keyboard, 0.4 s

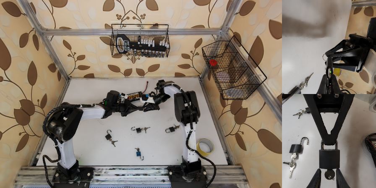R 18 814 532, -77 60 -22, -27 0 96, 23. L -38 787 516, 85 47 25, 45 -88 15, 3. Camera 892, -1 78 63, 100 1 0

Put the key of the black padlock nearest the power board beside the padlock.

R> d13 f7 w4 x23 L> a3 r1 s2 x3
